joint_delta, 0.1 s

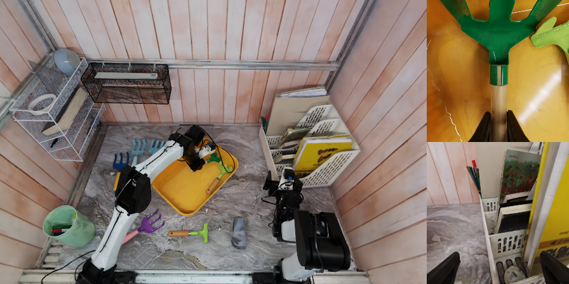R joints -4 91 12 71 4 0, 368 -344 126, 98 -14 -15, -15 -99 1, 89. L joints -31 146 132 -61 7 22, 463 2 37, 16 -23 -96, -81 -58 0, 17. Camera -82 -72 933, 61 1 -79, 1 -100 0

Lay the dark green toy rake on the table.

L514451581382507515483
